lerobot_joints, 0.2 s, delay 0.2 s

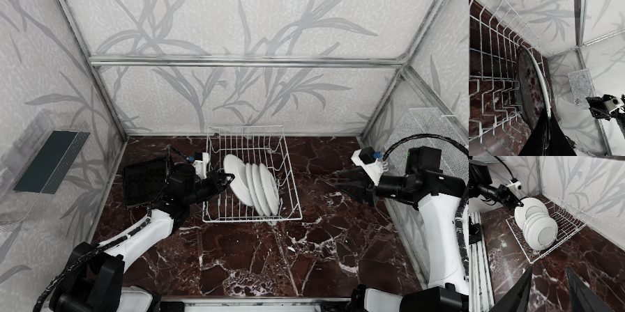R joints -18 71 75 -67 -56 -58, 283 -250 295, 49 72 -49, 82 -57 -1, 47. L joints -23 78 43 19 29 -59, 348 69 219, 58 -77 -25, -17 -42 89, 4. Camera -117 65 882, 64 -1 -77, 0 -100 1
{"right_j1.pos": -18.0, "right_j2.pos": 71.4, "right_j3.pos": 75.1, "right_j4.pos": -66.5, "right_j5.pos": -56.4, "right_j6.pos": -57.7, "right_grip.pos": 50, "left_j1.pos": -23.1, "left_j2.pos": 78.3, "left_j3.pos": 42.7, "left_j4.pos": 19.1, "left_j5.pos": 28.6, "left_j6.pos": -59.0, "left_grip.pos": 4}

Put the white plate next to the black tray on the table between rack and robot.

{"right_j1.pos": -18.0, "right_j2.pos": 71.4, "right_j3.pos": 75.1, "right_j4.pos": -66.5, "right_j5.pos": -56.4, "right_j6.pos": -57.7, "right_grip.pos": 50, "left_j1.pos": -20.5, "left_j2.pos": 66.1, "left_j3.pos": 56.1, "left_j4.pos": -6.7, "left_j5.pos": 26.4, "left_j6.pos": -44.0, "left_grip.pos": 0}
